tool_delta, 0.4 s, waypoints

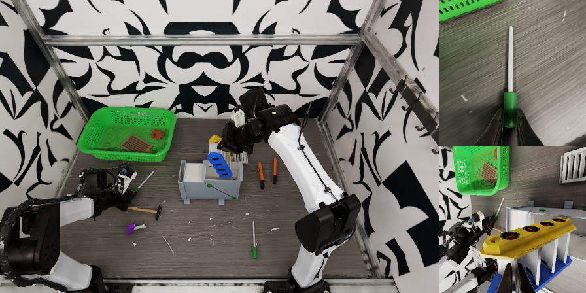R 11 598 467, -60 77 23, 79 61 0, 3. L -328 867 446, 32 76 57, 87 0 -49, 13. Camera 884, 1 79 62, 100 -1 0

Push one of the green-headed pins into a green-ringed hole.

R498506507500500501497 L500500500500500500487
